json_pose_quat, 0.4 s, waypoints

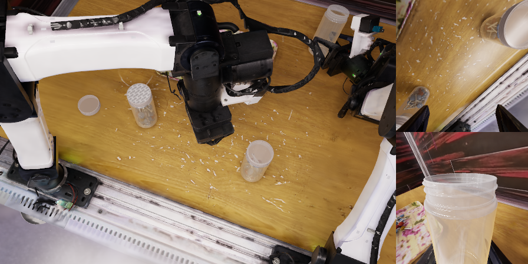R 537 -188 88, 64 76 -9, 73 -64 -23, 55. L 177 4 168, 1 -6 -100, -78 -62 3, 76. Camera -97 -81 735, 40 15 -91, 34 -94 0
{"right": {"position": [0.537, -0.188, 0.088], "rotation": [0.354, -0.700, -0.231, -0.575], "gripper": 0.055}, "left": {"position": [0.177, 0.004, 0.168], "rotation": [0.023, 0.901, -0.433, 0.017], "gripper": 0.076}}

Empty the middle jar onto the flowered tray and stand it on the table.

{"right": {"position": [0.560, -0.233, 0.078], "rotation": [0.310, -0.672, -0.260, -0.620], "gripper": 0.014}, "left": {"position": [0.178, -0.057, 0.169], "rotation": [0.031, 0.858, -0.511, 0.037], "gripper": 0.077}}
